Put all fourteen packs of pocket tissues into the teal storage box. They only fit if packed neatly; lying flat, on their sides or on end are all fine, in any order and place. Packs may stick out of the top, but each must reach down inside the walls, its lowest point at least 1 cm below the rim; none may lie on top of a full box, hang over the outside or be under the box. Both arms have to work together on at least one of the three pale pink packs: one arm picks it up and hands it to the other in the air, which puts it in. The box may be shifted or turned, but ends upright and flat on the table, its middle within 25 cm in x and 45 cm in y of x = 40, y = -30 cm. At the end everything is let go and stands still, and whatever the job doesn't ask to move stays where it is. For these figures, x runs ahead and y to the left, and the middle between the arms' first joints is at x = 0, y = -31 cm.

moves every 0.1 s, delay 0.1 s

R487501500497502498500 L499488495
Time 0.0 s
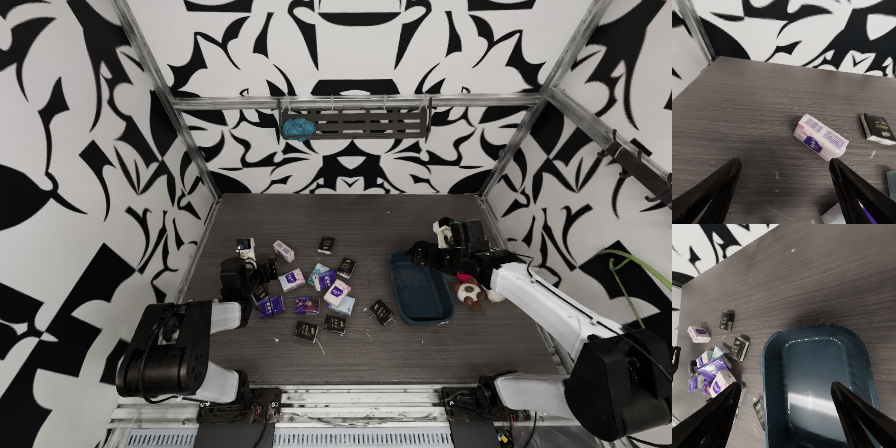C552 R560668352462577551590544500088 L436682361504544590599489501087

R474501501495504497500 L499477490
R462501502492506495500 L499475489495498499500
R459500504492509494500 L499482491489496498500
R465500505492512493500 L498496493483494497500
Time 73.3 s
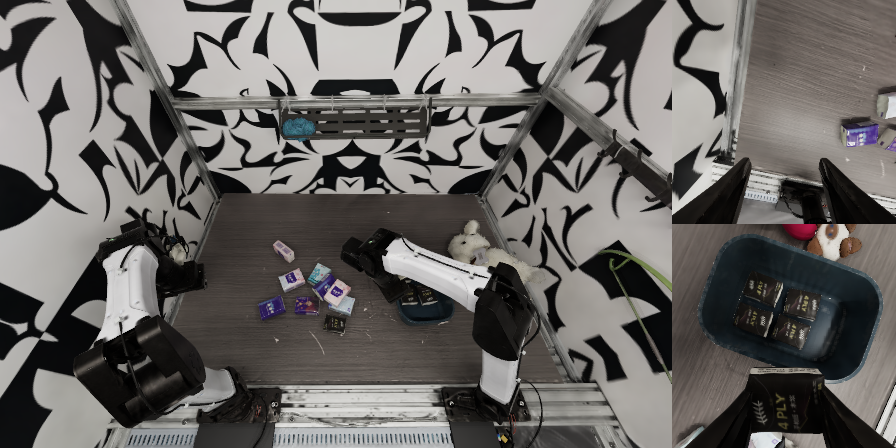C552 R541674333540590518540500408054 L400662324497599514597499526067

R522487518500506501490
R522490519500506500490
R524494521499506500490
R529496527499508499490
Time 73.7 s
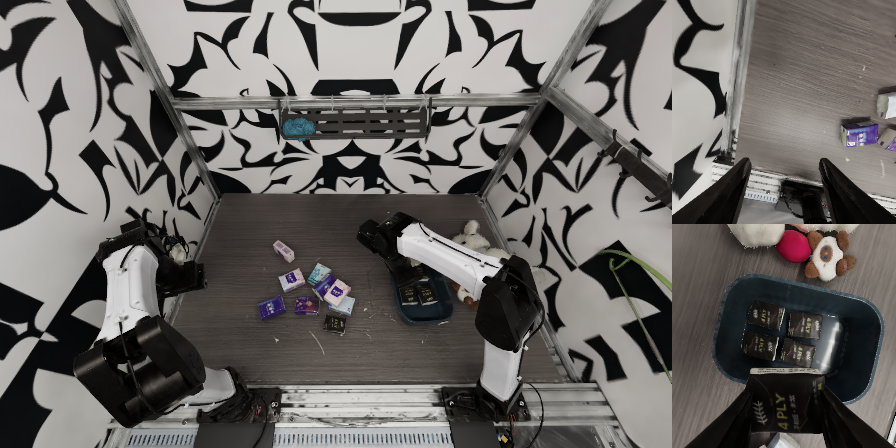C552 R549672341540590514531501405054 L400662324497599514597499526067

R534499530499509499490
R532501528500509499490
R526501522500506499490
R520503519501505499490
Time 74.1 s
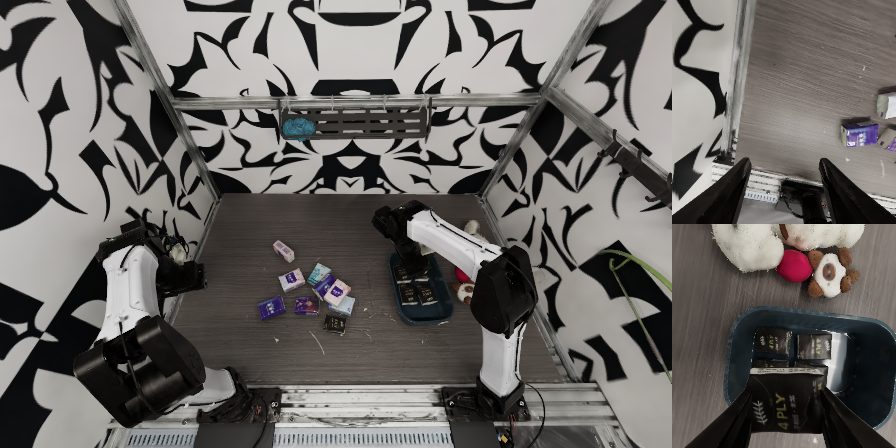C552 R559674350542590508519499402054 L400662324497599514597499526067

R516504517502504500490
R513505515502504500490
R511504514503503500490
R507501511503502500490
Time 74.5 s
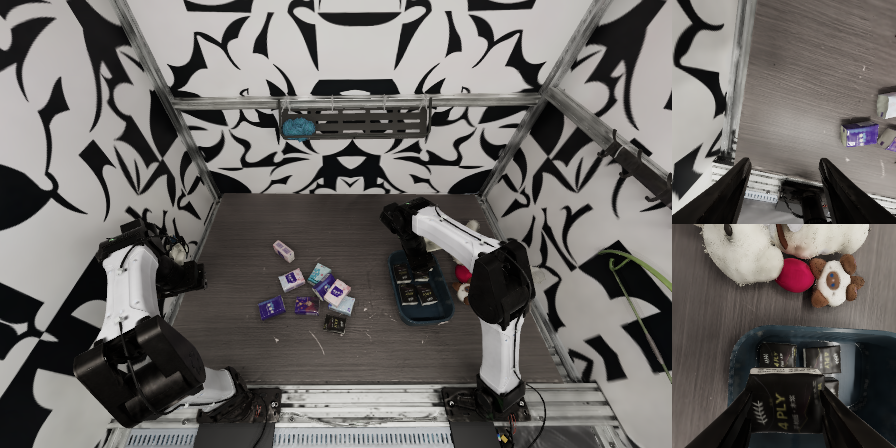C552 R565677353543590504513498401054 L400662324497599514597499526067

R505501509503501500490
R505501507502501500490
R506503506502502500490
R507505505
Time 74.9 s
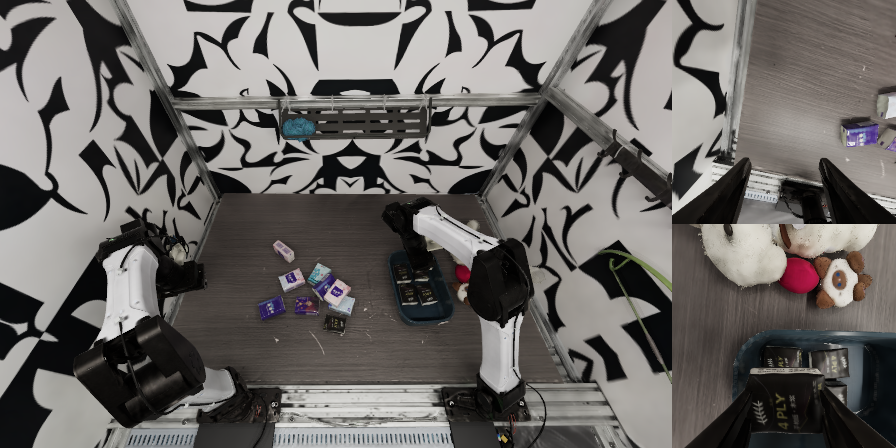C552 R566679355543590505512499401054 L400662324497599514597499526067

R507506504501502499490
R506506503501502499490
R505504502
R504501502
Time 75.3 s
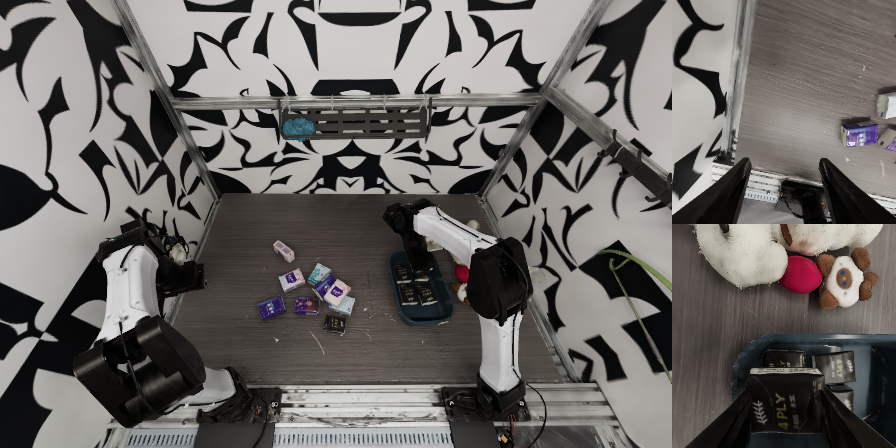C552 R567681356543590504510500401054 L400662324497599514597499526067

R504498502
R504497502
R504497501
R504497501
R503498501
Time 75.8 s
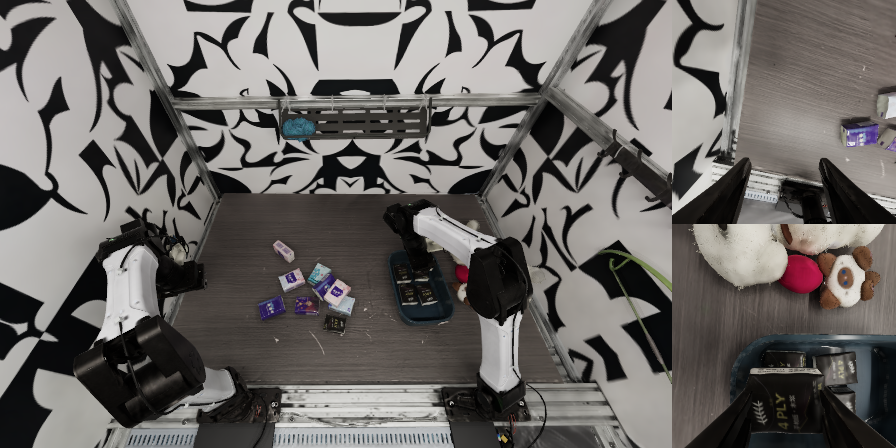C552 R567682356543590504510500400054 L400662324497599514597499526067

R502498501
R501498500
hold
hold
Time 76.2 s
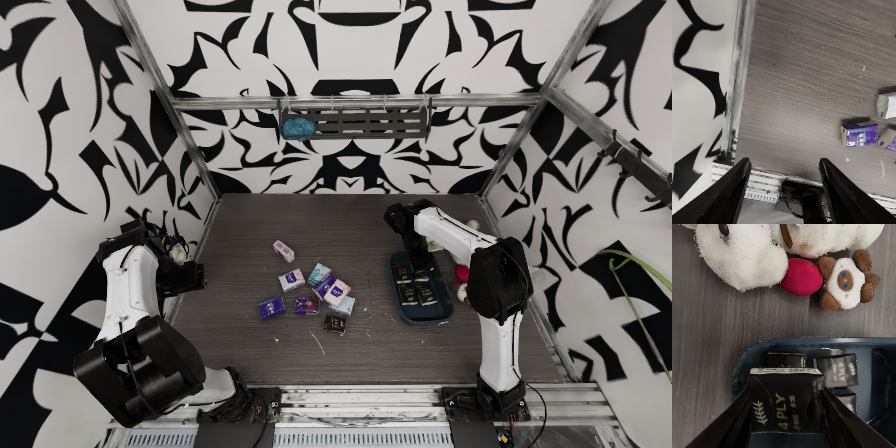C552 R568682357544590504510500400054 L400662324497599514597499526067

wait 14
R500508500
R501518500500501499490
R501526500
R500528503
R499528504
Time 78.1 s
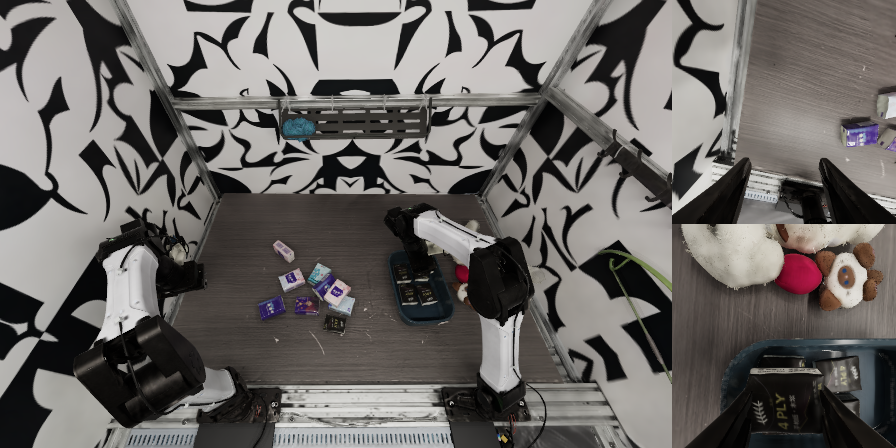C552 R568685355544590504509500400054 L400662324497599514597499526067

R499528504
R499527503
R500526502
R500521501
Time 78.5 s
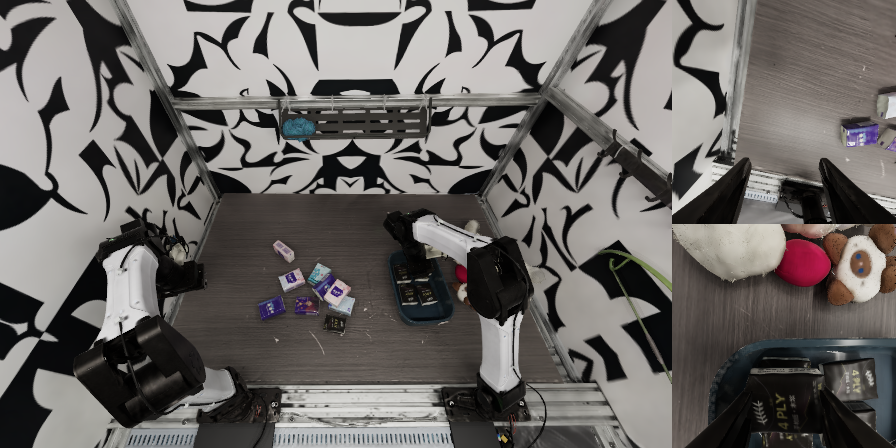C552 R568689356543590506508502400054 L400662324497599514597499526067

R500517501
R501515500497500498514
R501514499497500498513
R501514499497500498509
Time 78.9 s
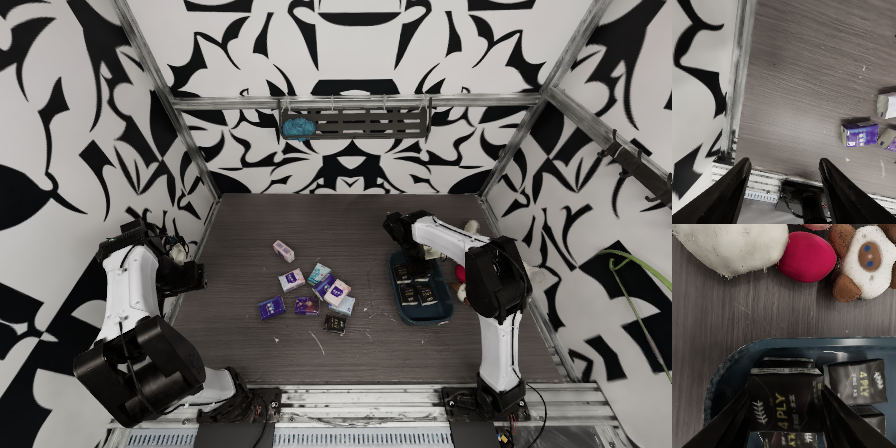C552 R568691357543590507508503400056 L400662324497599514597499526067

R501514499497500498500
R501513499497500498500
R501507499
R499489500
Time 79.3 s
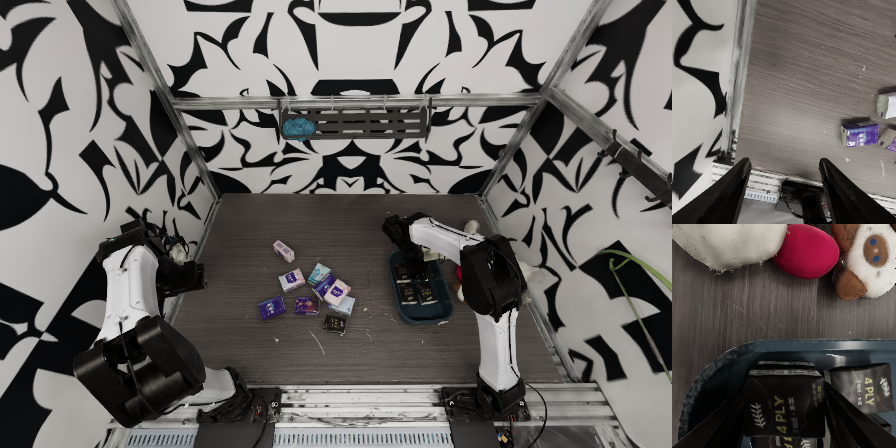C552 R568694356545589504508500400065 L400662324497599514597499526067

R499472500
R493453499499495502500
R488439497498490503500
R475437486496483505500
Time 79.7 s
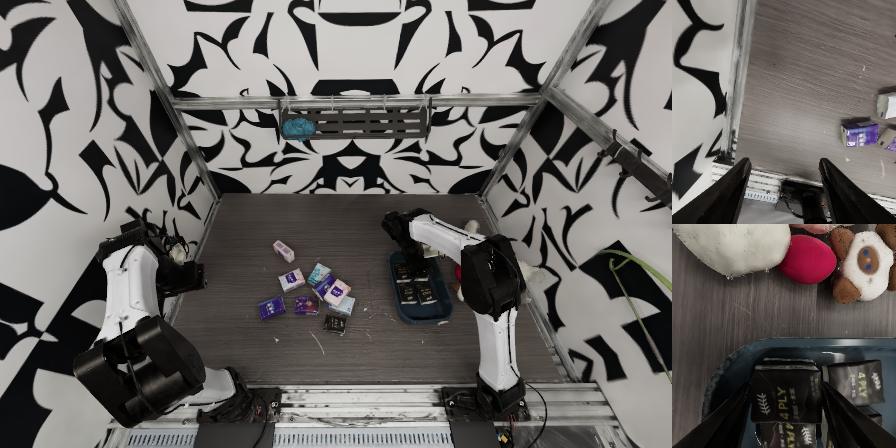C552 R568689358545589504509500400065 L400662324497599514597499526067

R464440476494478507500
R455455467492476508500
R454469464491477508500
R461479467491481508500
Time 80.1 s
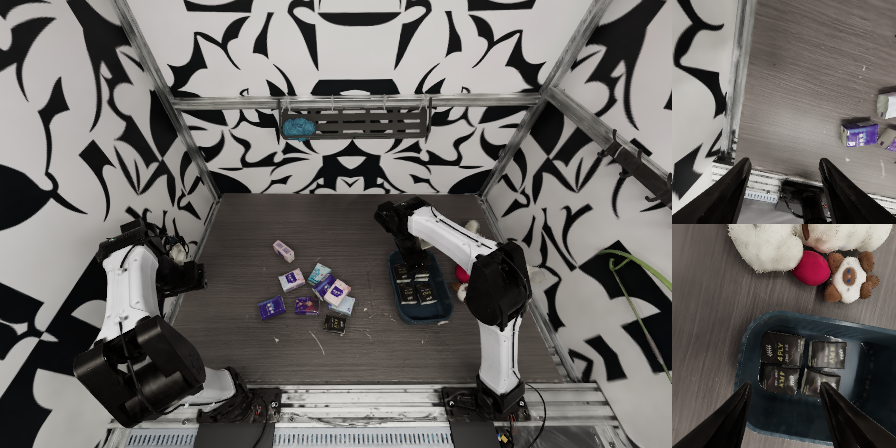C552 R558675354540591510527498404065 L400662324497599514597499526067

R462483469492482508522
R461484469493482509522
R461484470494483510512
R459484469494482510500
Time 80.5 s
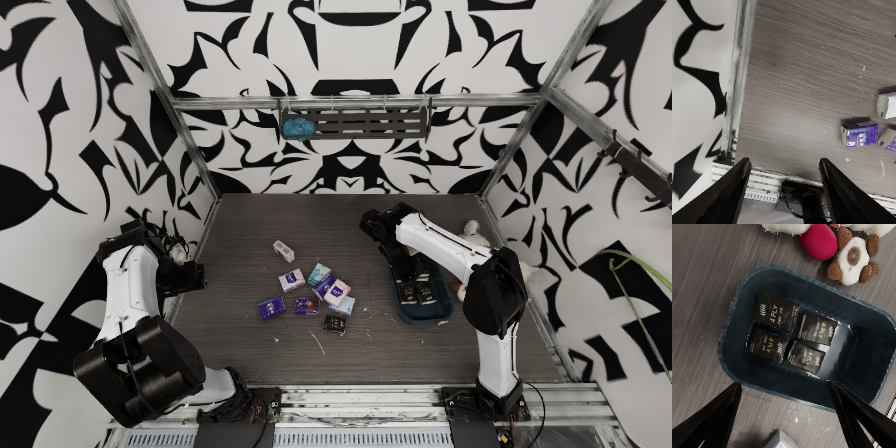C552 R547674346535593510544493410086 L400662324497599514597499526067

R459486468494482510500
R461487469494483510500
R460486469494482510500
R459486469494482511500
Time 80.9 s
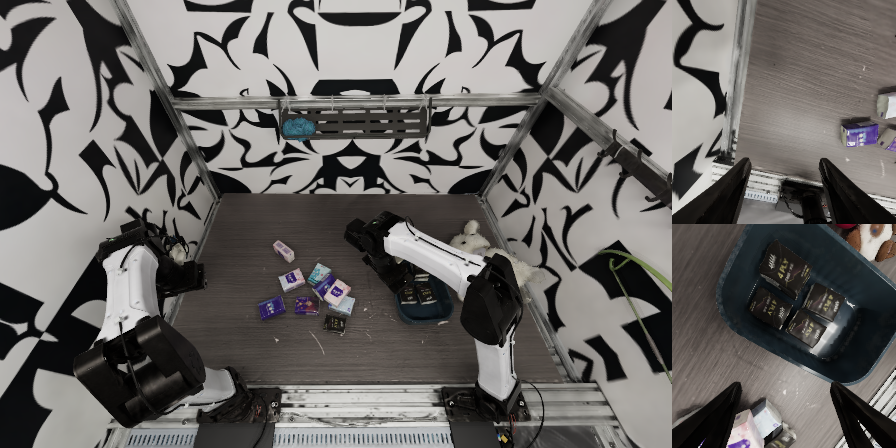C552 R536674338529595510558490419086 L400662324497599514597499526067

R460485471495482511500
R458485470495482511500
R456485470495482511500
R458485472495483511500
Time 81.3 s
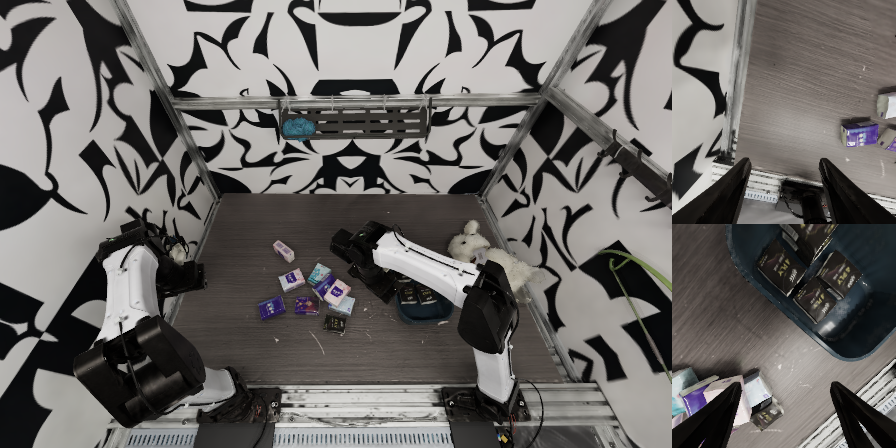C552 R525674330523597509571490431086 L400662324497599514597499526067

R457489471494482511500
R458494470492481509500
R459498471492482508500
R458504470492481508500
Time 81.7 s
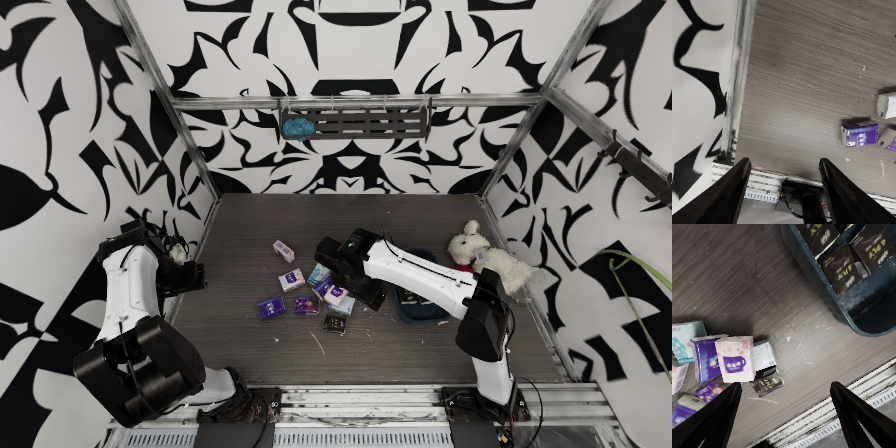C552 R515671324514598510581494442086 L400662324497599514597499526067

R461508470491481508500
R463507473492483508500
R467510479493485509500
R472511483494487508500
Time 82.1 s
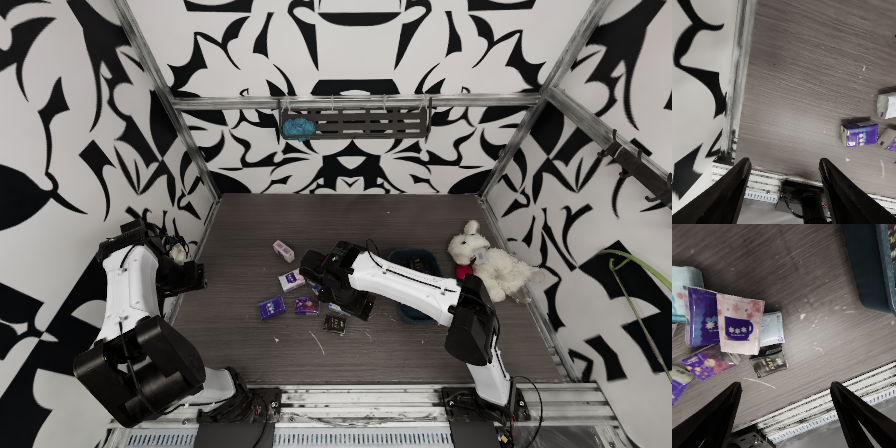C552 R504675316509599505590494457086 L400662324497599514597499526067

R477511486495488508500
R481513486495489506500
R485510487495491505500
R487509489496492505500
